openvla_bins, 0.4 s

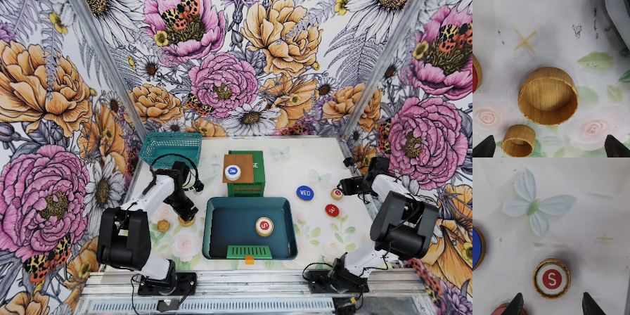R 477 126 918, -10 17 98, 98 -17 13, 50. L -218 222 860, 0 65 76, 74 51 -44, 93. Camera 886, -2 -64 -77

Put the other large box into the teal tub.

128 128 128 128 128 128 133 128 128 128 128 128 128 254
